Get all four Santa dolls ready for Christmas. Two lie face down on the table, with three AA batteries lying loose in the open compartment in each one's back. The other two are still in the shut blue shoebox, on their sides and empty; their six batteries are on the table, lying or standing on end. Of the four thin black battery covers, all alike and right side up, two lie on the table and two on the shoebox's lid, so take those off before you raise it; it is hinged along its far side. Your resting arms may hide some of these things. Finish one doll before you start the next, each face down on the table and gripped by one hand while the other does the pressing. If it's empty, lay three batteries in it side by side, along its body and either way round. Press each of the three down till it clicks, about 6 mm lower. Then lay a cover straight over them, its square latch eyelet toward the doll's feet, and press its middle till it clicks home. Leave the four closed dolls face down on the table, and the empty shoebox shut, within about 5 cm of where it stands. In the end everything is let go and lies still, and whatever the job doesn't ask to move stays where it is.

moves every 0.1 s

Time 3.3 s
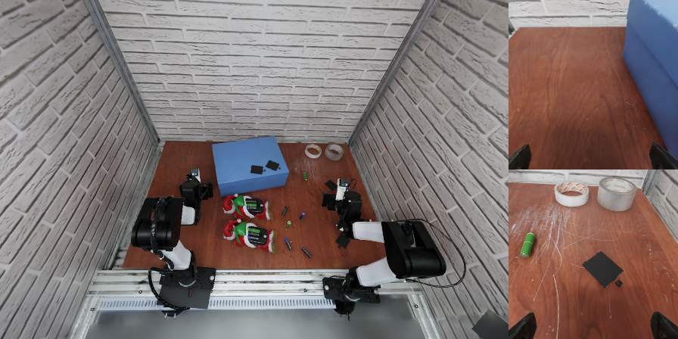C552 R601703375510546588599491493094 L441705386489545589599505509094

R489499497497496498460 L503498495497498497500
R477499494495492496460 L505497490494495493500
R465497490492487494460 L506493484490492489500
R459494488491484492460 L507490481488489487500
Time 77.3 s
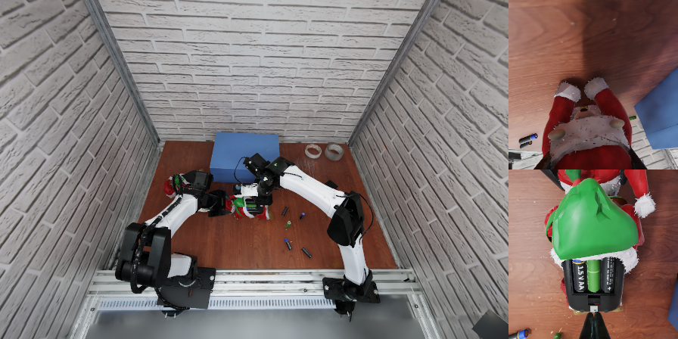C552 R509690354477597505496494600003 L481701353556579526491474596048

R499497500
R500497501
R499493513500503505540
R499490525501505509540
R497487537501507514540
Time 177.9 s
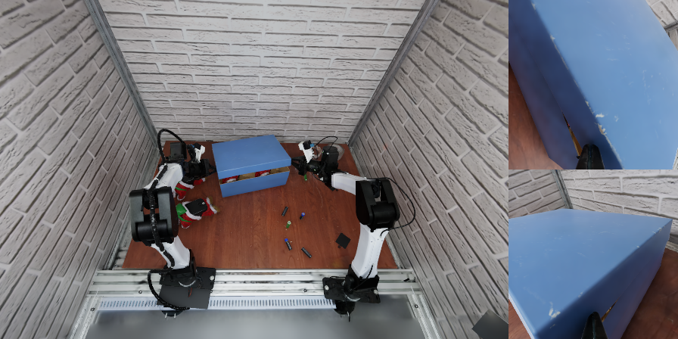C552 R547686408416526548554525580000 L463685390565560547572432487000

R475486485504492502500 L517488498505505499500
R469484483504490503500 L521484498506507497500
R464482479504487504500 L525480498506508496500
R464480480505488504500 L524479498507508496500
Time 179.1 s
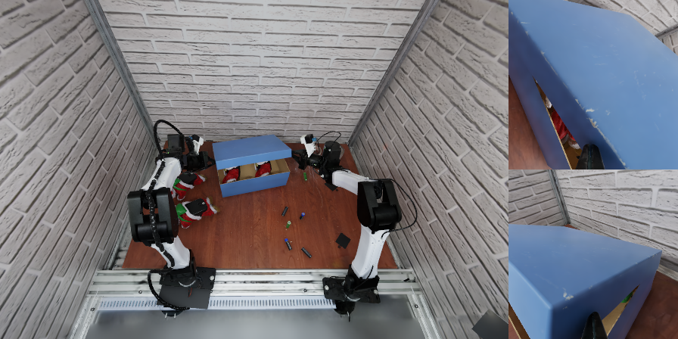C552 R546674412418519553556517581000 L462675395563558551574435482000

R453452503516492504500 L517454519515508499500
R452455507515492504500 L517457521514508499500
R450460509515493504500 L516462522513508499500
R448467514515493504500 L516468523511507498500
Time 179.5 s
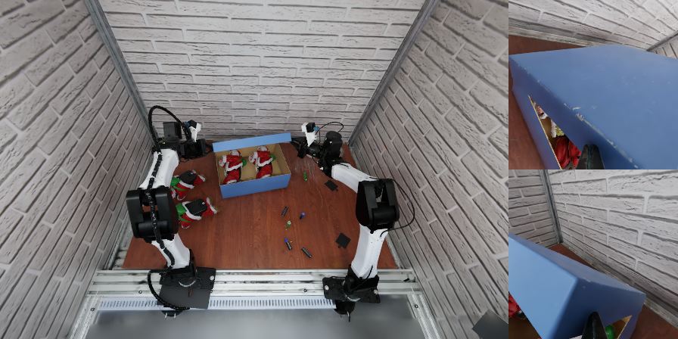C552 R544660419420509559559507580000 L460663404561553559576441474000

R448473516515494504500 L516472523510507498500
R447476518514494504500 L516475524510507499500
R447478518514494504500 L516476525510508499500
R447480517513494504500 L516478525510507499500
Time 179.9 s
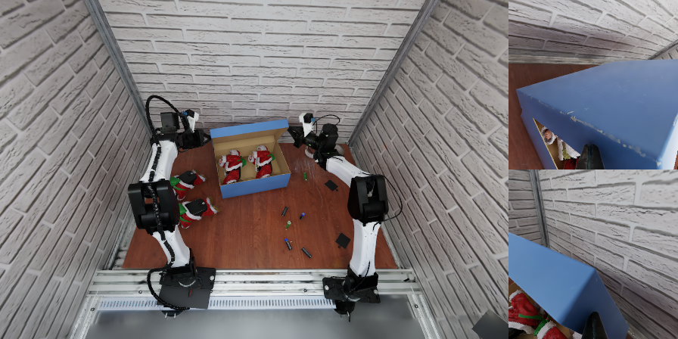C552 R541653430422499562562498578000 L457656413560549563578445469000

R448483516513495505500 L516481524509507499500
R449487513512495504500 L517484522509507499500
R450489511511495504500 L517485522509507500500
R451491507510495504500 L518488518508507500500
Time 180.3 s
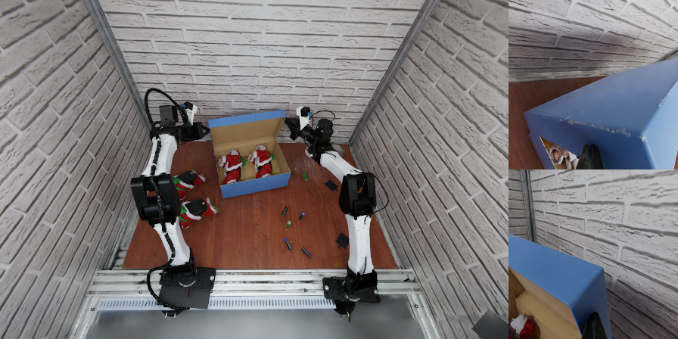C552 R538649440424491565565492575000 L455653421559546566578448466000

R452493503509494503500 L518489516508507500500
R454495498507494503500 L519491511506507499500
R455496494506493502500 L520492508506507499500
R461498493504495502500 L518493505505506499500
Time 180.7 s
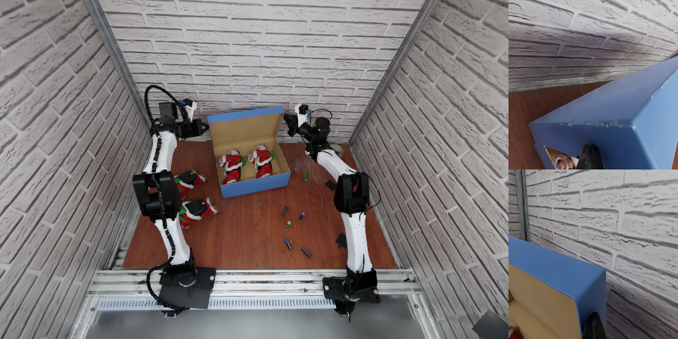C552 R537648444425487565566490574000 L454652424559545567579450465000

R466498493503496502500 L517494503504505499500
R470499494503497502500 L515495503504504499500
R473499495503497502500 L514495503504504500500
R475499496503498502500 L513495504504503500500
R477498498503499502500 L511495504504503500500
R480498499503500502500 L509496505504502501500
R482498501503501502500 L507496505504501501500
R482498501503501502500 L507496505504501501500
R482498501503501502500 L508496505504501501500
R482498501503501502500 L508496505504501501500
R482498501503501502500 L507496505504501501500
R482498501503501502500 L508496505504501501500
R482498501503501502500 L508496505504501501500
R482498501502501502500 L508496505504501501500
R482498501503501502500 L508496505504501501500
R482498501503501502500 L508496505504501501500
R482498501503501502500 L508496505504501501500
R482498501503501502500 L508496505504501501500
R482498501503501502500 L507496505504501501500
R482498501503501502500 L508496505504501501500
R482498501503501502500 L508496505504501501500
R489498506503504503500 L502497507504500502500
R497497511503506503500 L497498509504498503500
R497497510503506503500 L497498509504498502500
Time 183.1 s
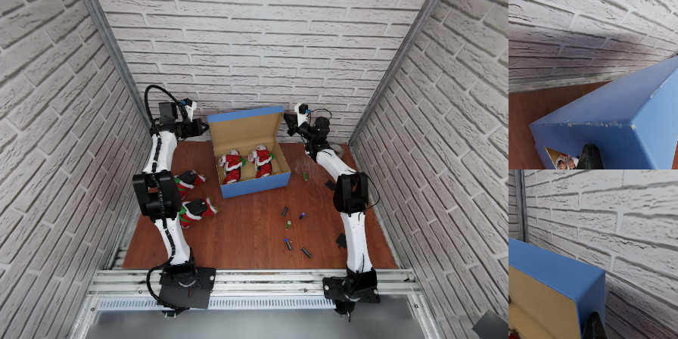C552 R537647445426486566567489573000 L454652425559545567579450464000

R502498512502507503500 L492499508503497503500
R507500513502508503500 L488499508503496503500
R511501515502509503500 L485500508503495503500
R514502515501508503500 L482500507503495503500
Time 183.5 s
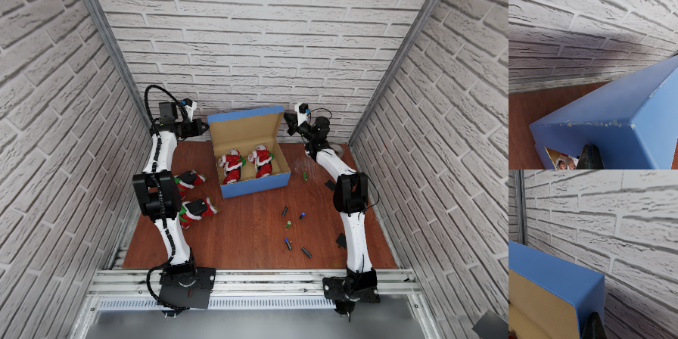C552 R537646445426485566567489573000 L454652425559545567579450464000

R516502516501508503500 L480500506503496503500
R519502516501508503500 L477500505503495503500
R522504517501508502500 L475500505503495504500
R525507519500509502500 L473500505502494504500
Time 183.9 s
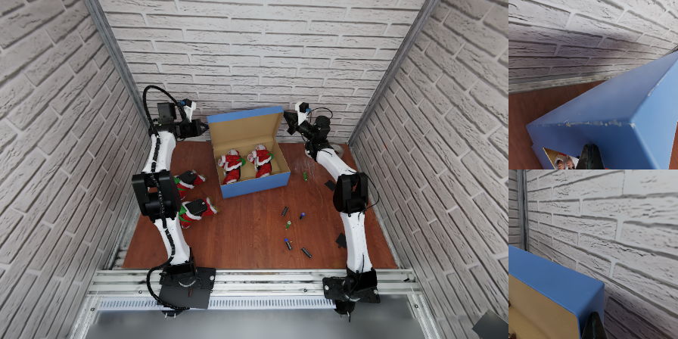C552 R537644444425484565566488574000 L454652424561544566577449462000

R527508520500509502500 L471500506502493505500
R527510521500510502500 L472500507502492505500
R528512522499510502500 L472500509503491505500
R528514522498511502500 L472500510503491505500
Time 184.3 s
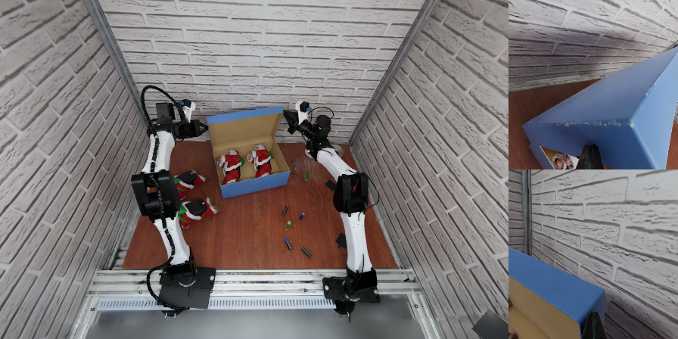C552 R536643444424483563565487575000 L454652423563543564576449460000

R528515523498511502500 L472500510503490506500
R528515523498512502500 L472501510503490506500
R528514523498512502500 L472501510502490506500
R527514522497512502500 L475501510502490506500
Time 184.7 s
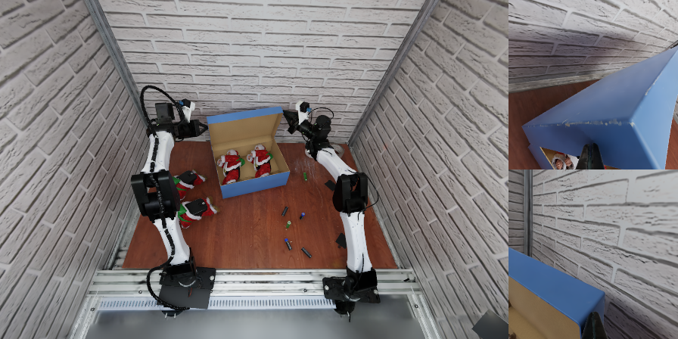C552 R536643444424481562565486575000 L452652423563543565576449460000

R526514521496511502500 L477501510502491506500
R521514518496510502500 L482501509502492505500
R520509516496510502500 L489501506501494504500
R517504512498509502500 L494501504500496503500
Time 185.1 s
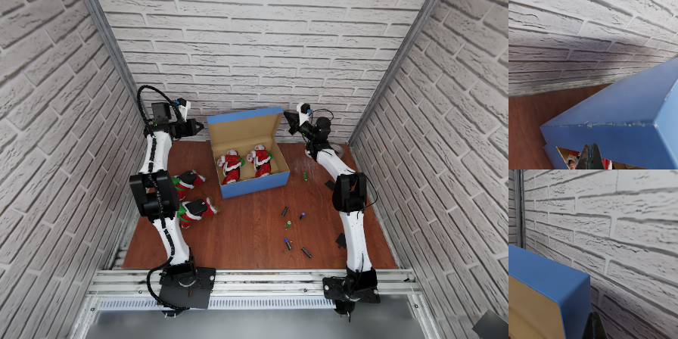C552 R540647447427482566568488572000 L448652425557544569580453464000

R511500507499506501500 L497502502
R504500503499503501500
hold
hold
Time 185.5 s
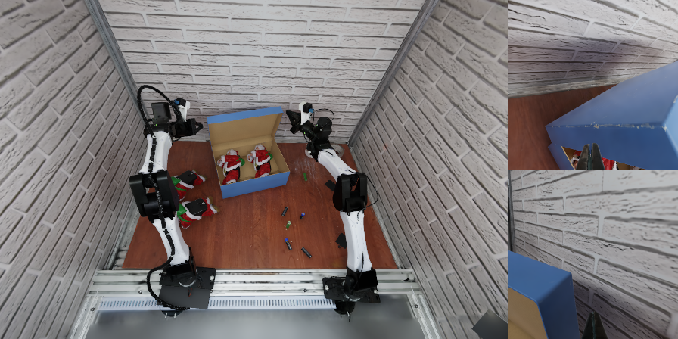C552 R542646449430482569572489569000 L447652425555545570582454466000

R498501499 L502500499
R498501499 L502500499
R498501499
R498501499
R498500499 L501501499
R498500499
hold
L501501499
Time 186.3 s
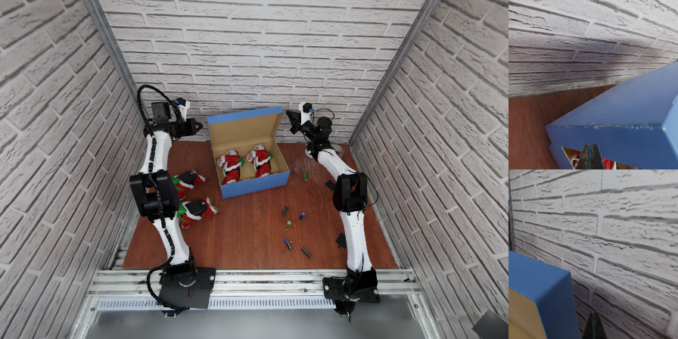C552 R542647449431482570572490569000 L447652425555545570582454466000

hold
hold
hold
hold
R507501488496497497500 L501503488498499503500
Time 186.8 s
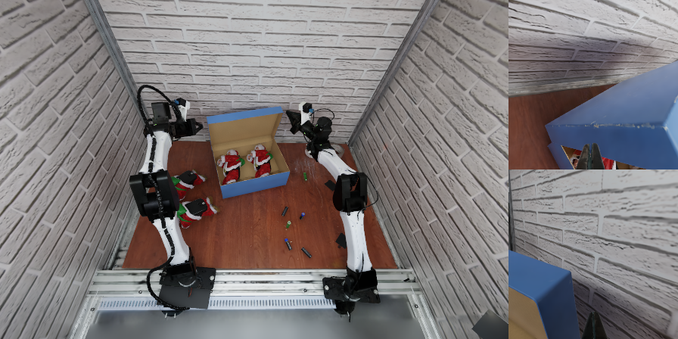C552 R542647449430483569571490569000 L447652425555546570582454466000

R515503477493495495500 L501506476495497506500
R518502464490493492500 L504509466492494510500
R521485455492492492500 L505504459492492514500
R518474454495492492500 L507497461494492515500
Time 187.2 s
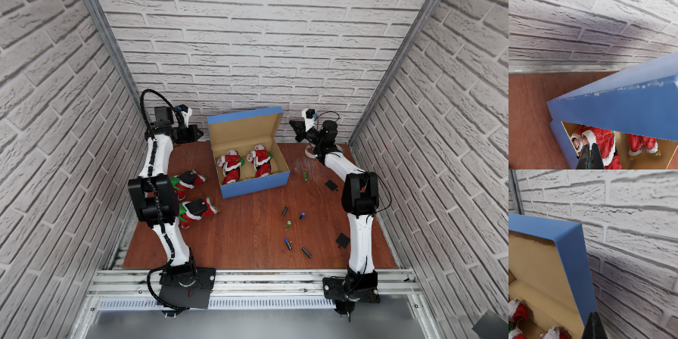C552 R548654440426498567567498574000 L449656417549555567586455474000

R512476451495491492540 L512498463494491516540
R508487450493490491540 L514505466492490516540
R507499451490490491540 L517511467490489516540
R509503451489490490540 L517513469489488515540
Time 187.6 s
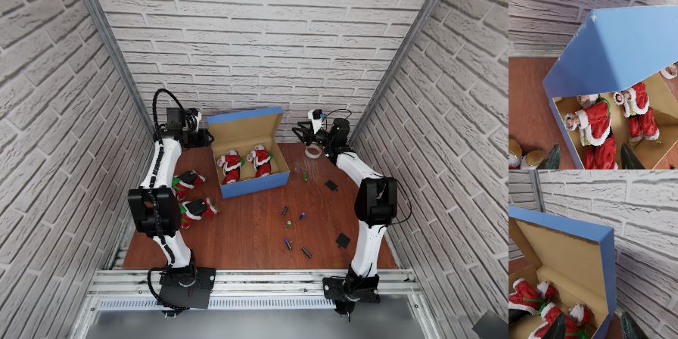C552 R551650426421509560560500580056 L457657408538566565592466481056

R510503449489490490540 L516513469489487515540
R510502448489490491527 L514513470490486515527
R509502446489489491511 L513516473489486515512
R508503445488489491500 L512519475489485515500
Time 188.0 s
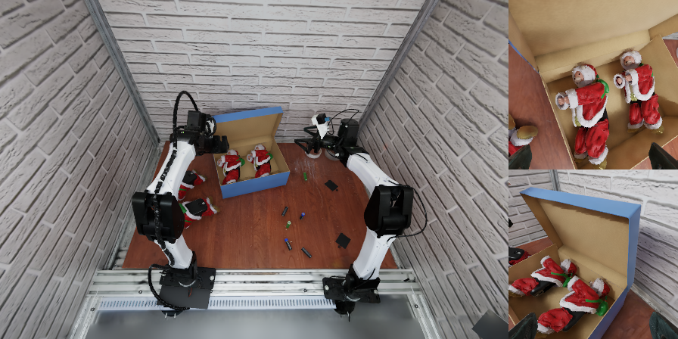C552 R554651413417523552554505584092 L467661401526576559596476490093

R508505445487489491500 L511520478489485515500
R508507443486489491500 L509523483489485515500
R508507442486489491500 L508527489488486515500
R508504442487488492500 L507529494488486515500
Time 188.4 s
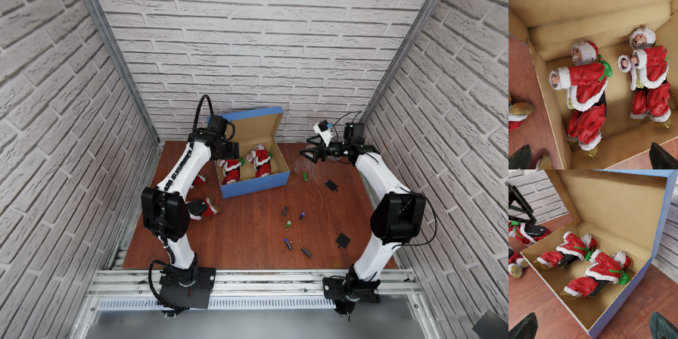C552 R557655399416538540548513587092 L476667397512585551599486499093

R508498441488488492500 L507532497487486515500
R508494440489488493500 L507532498487486516500
R507493444490489494500 L505528499488487515500
R506493446491490495500 L502528505487488515500
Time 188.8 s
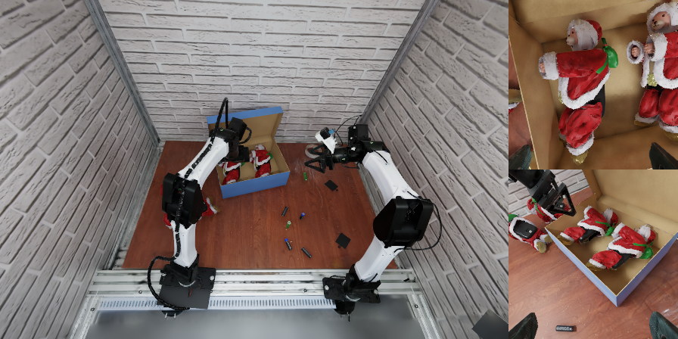C552 R560656385417549527541521589092 L483677398499592540600497509093

R506493451492491496500 L499527508486489515500
R505493458493492497500 L496523508488490514500
R504491467496494497500 L490523502489492512500
R503491475498495498500 L486519496491493511500
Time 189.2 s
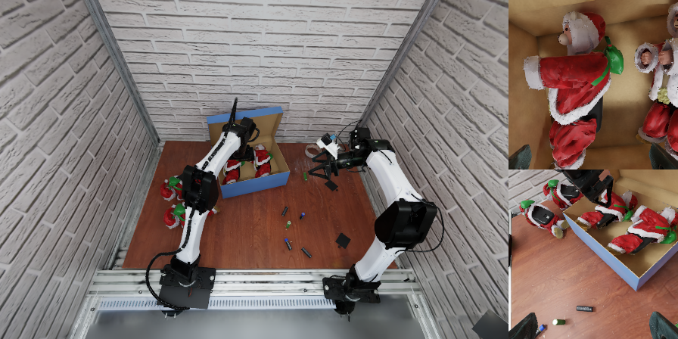C552 R561657376417554517536527589092 L486685404490595530599506515093

R503491479499496498500 L485514498493494510500
R503490483500497499500 L486512500495495509500
R503490486 L486511500495496508500
R502490488 L486509497496497508500
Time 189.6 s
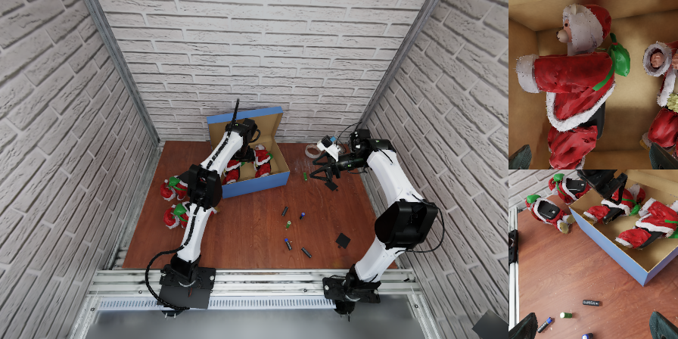C552 R562657373418555514534529589092 L486689406487596526598509517093

R502489490 L486508497497498507500
R502490491 L486508497498498507500
R502491492 L486510498498498507500
R502491492 L485513499498498507500
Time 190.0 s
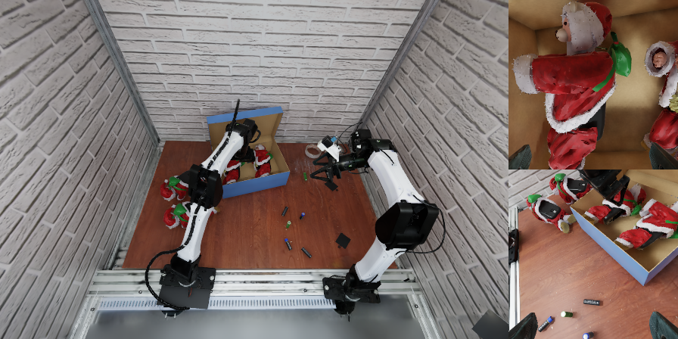C552 R562656372418555514534528590092 L486690406486596525598509517093

R501492493 L485513499498498507500
R500494495 L485512498498498507500
R500498498 L486509498499498506500
L487508498499498506500
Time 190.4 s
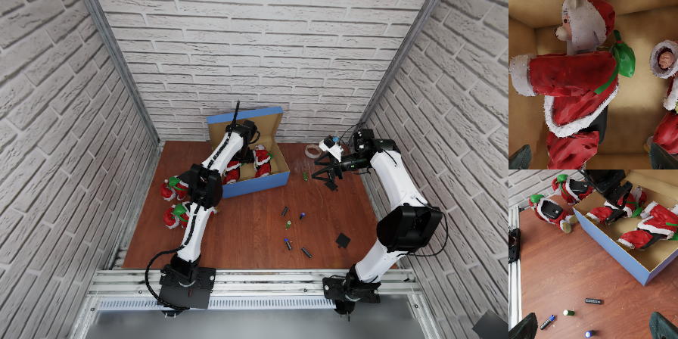C552 R562654370418555515534526590092 L485692406486596524598510518093

L487505498499498506500
L487502499500498506500
L489502498500499505500
L492502498499499504500
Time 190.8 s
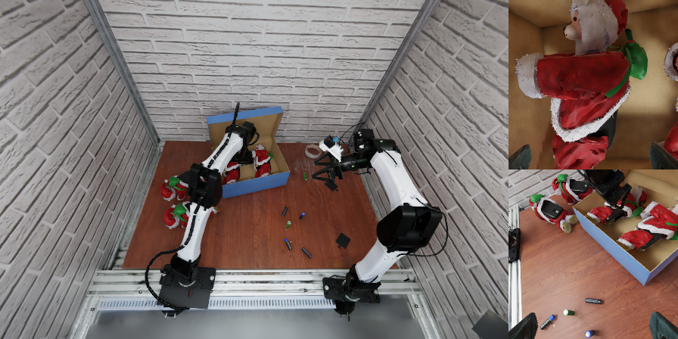C552 R562654370418555515534526590092 L483694405482596523597514519093

L496499499
L499495500
L500496500
L501496500
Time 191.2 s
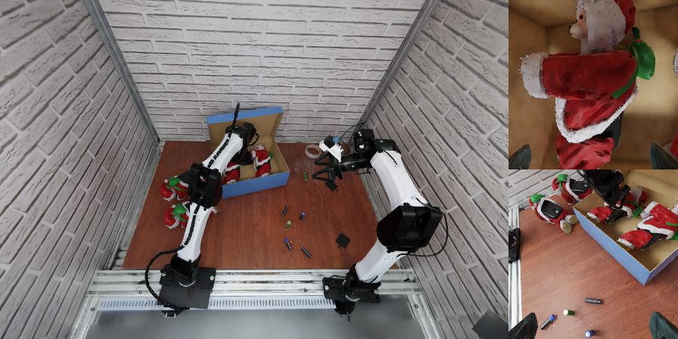C552 R562654370418555515534526590092 L482694405480595523597516519093

L501496500
L501498500
hold
hold
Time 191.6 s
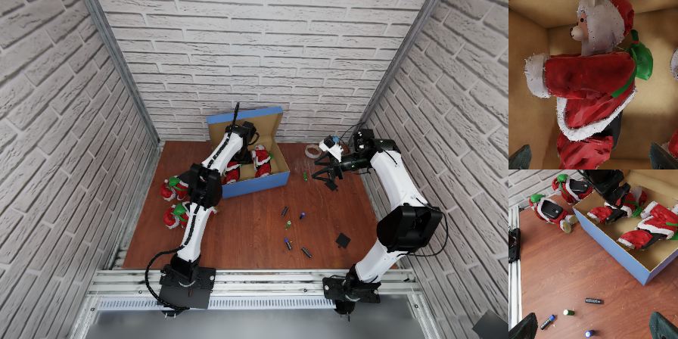C552 R562654370418555515534526590092 L482693405480595523597516519093

hold
L499509501
L497518503
L496525504
L495526506
L497521509503500499500
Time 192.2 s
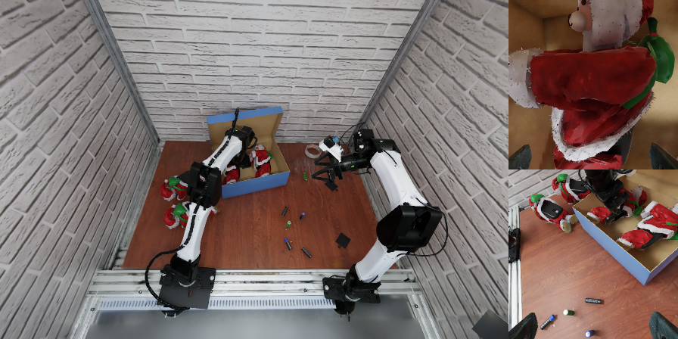C552 R562654370418555514534527590092 L480700405479596520596517520093

L498519511504501499500
L499516510503501499500
L499514509503502499500
L499510507
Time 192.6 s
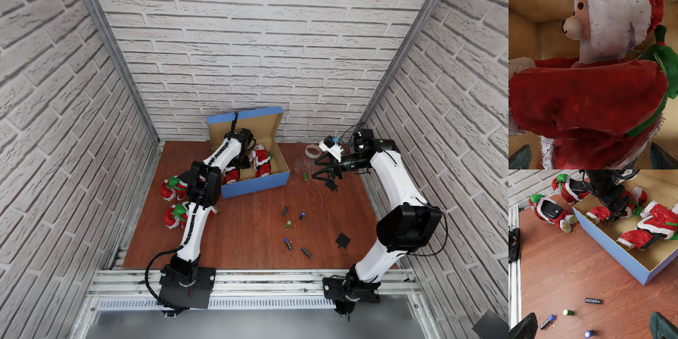C552 R562654370418555514534526590092 L479704407480595522596516521093

L499510504
L500506503
L500505502
L500505500
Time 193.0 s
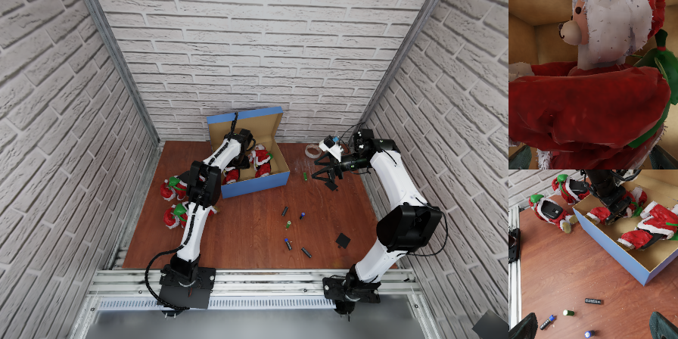C552 R562654370418555514534526590092 L479705408480595524597515521093

L500505500
L500504500499501500490
L500501501500501500490
L500501500500500500481
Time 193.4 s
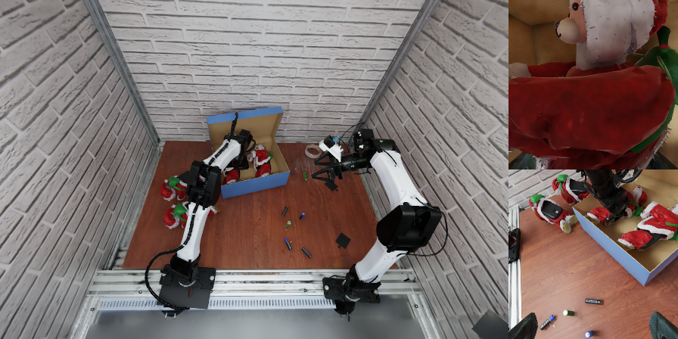C552 R562654370418555514534527590092 L479706408480595523597516520081

L500501500500500500481
L500501499500500500481
L500501499499500500481
L499500499499500500481
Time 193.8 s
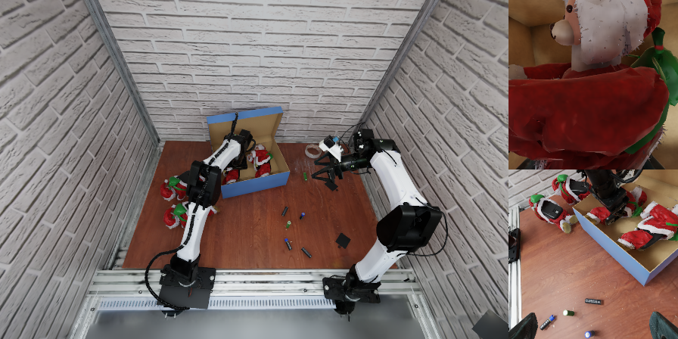C552 R562654370418555514534527590092 L479706408480595524597515519069

L499500498499500500490
L499500498499500500490
L502492497499500500490
L506485495
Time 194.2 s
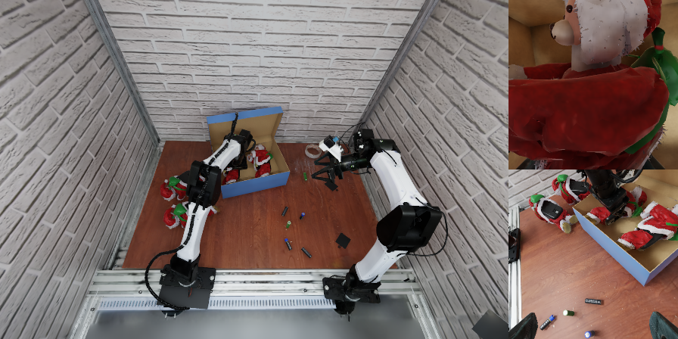C552 R562654370418555514534527590092 L479706408480595524597515519069

L507477494
L508471494
L507473495
L507476495
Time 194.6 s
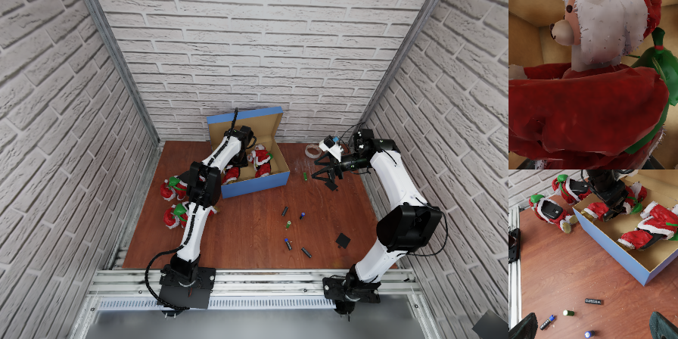C552 R562654370418555514534527590092 L480700407481595523597515519069

L506484496
L505490497
L505494498
L505494499
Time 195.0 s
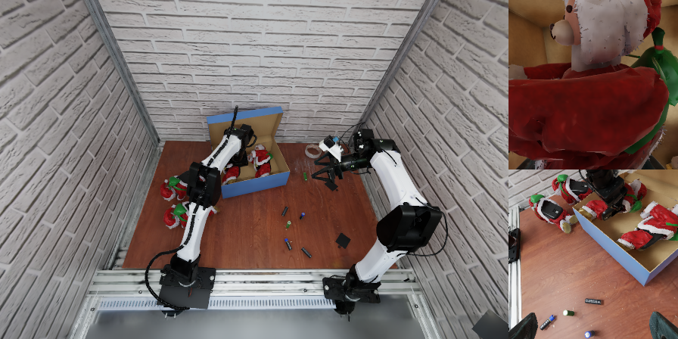C552 R562654370418555514534527590092 L480698407481596522597515519069

L505494500
L505494500
L505495501
L504496501
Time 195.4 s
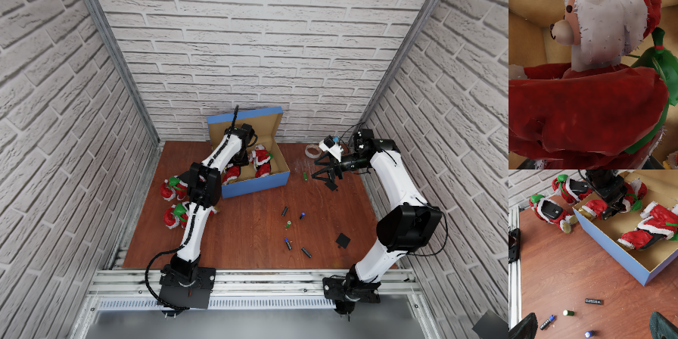C552 R562654370418555514534527590092 L481697406481595523597515519069

L502498501
hold
hold
hold
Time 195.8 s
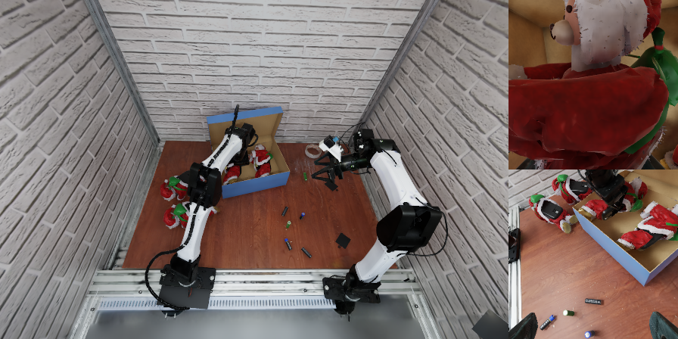C552 R562654370418555514534527590092 L481696406481595523597515520069

hold
R493500498 L500490502502501501490
R486501496 L501479503504502500490
R482501495500501499500 L504470502511505500490
R479501492 L506465499517508499490
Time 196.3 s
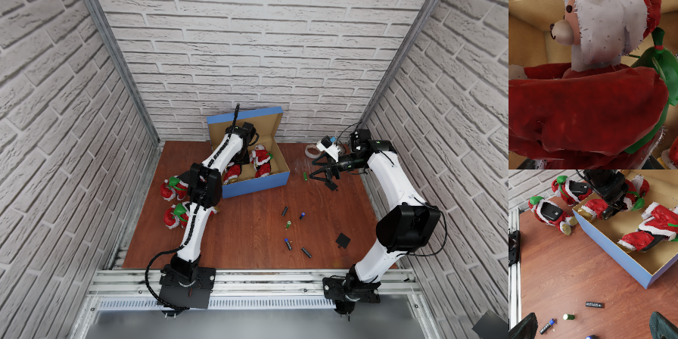C552 R559655370417554514534528590092 L482694406480595526597515519069

R481498491501503499500 L510455496522512499490
R485497492502504498500 L515441497526514498490
R491499495502504497500 L515446502522512498490
R496499498502503497500 L515445506519510497490
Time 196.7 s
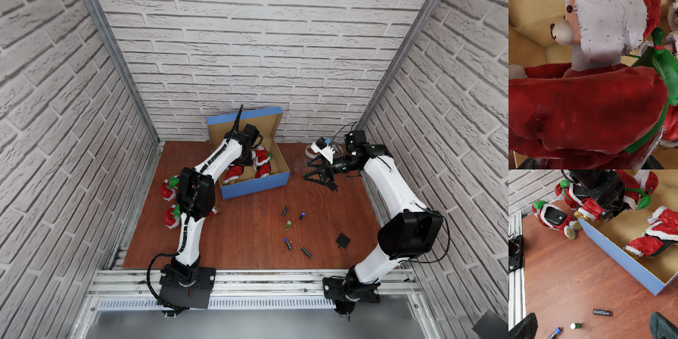C552 R554654368417553515535529589092 L486684402484590541599513510068

R499501499501502497500 L512445507515508496490
R500502498501502497500 L510441503513507496490
R500503497501501497500 L508444502512506496490
R500503496501501497500 L512444492512505492490
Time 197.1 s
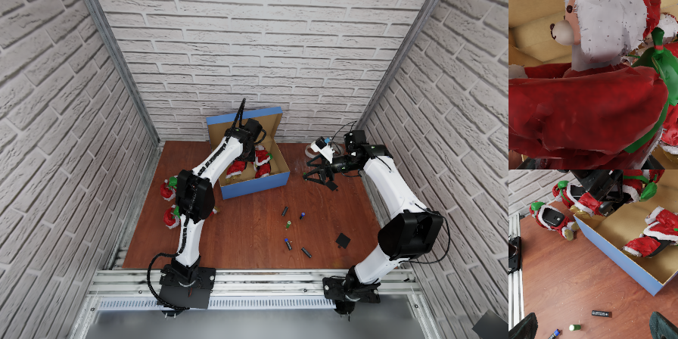C552 R554655369417554516536529589092 L490675402488587548599510506068

R500501496501501497500 L515448481510503489490
R500499497 L519449475509502486490
R500498499 L525456472511500480490
L527465471512498475490
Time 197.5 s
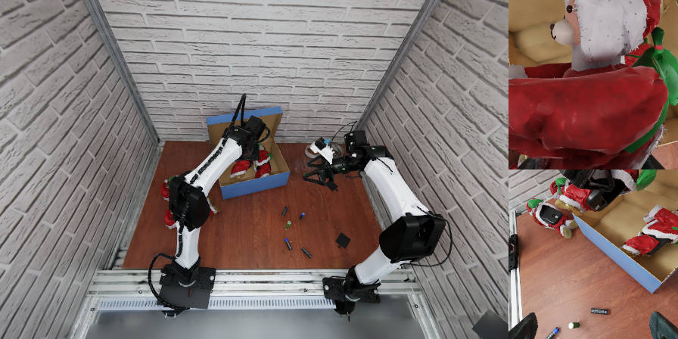C552 R554654368419555518537526589092 L495665394497585553600501505068

R500502500 L528474476513497472490
L531474486517496469490
L533473495520495467490
L534472499522495466490
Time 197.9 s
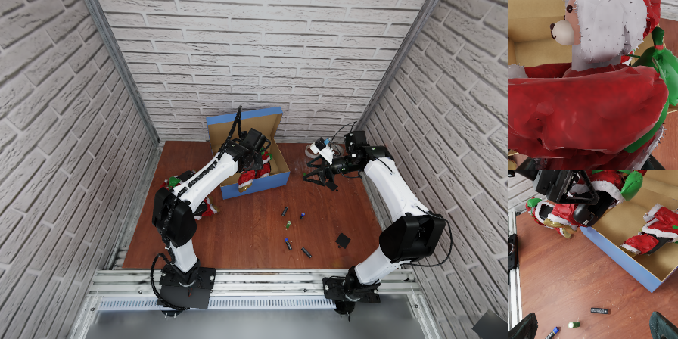C552 R554655368419556518537527589092 L500667385510581558598481510068

L535470502523495465490
L535467503524496464490
L535465503524496464490
L534462503524496464490
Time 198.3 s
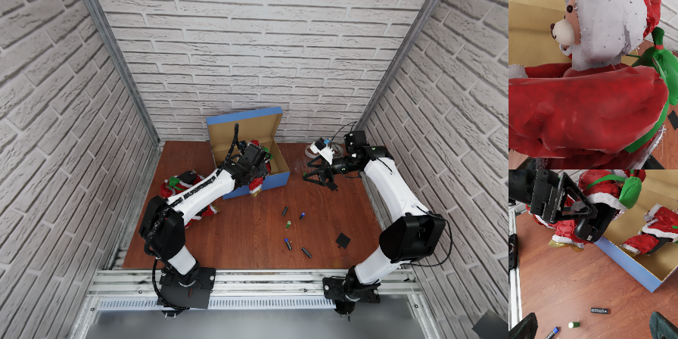C552 R554655368419556518537527589092 L508670381523569568590459512068

L534459502525496463490
L532458502526495463490
L529456502526494463490
L527454502526493463490
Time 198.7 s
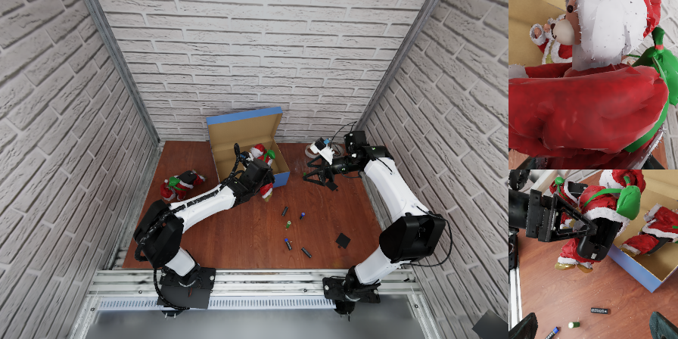C552 R554655368419556518537527589092 L516673378534554577578438509068

L525451502526493462490
L524449500527493462490
L522450499526493461490
L521453499525493462490
